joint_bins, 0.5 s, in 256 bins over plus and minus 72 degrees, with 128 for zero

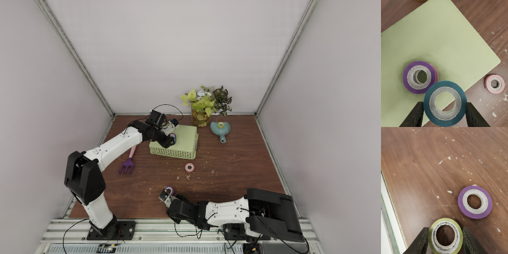R joints 80 89 31 11 14 15, 103 45 32, 36 62 -70, 86 -51 0, 41. L joints -29 108 91 -44 9 16, 403 61 147, 35 -37 -86, -72 -69 0, 53. Camera -53 -65 796, 65 1 -76, 0 -100 -1

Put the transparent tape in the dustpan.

101 109 118 126 109 110 0 134 143 147 124 130 134 30
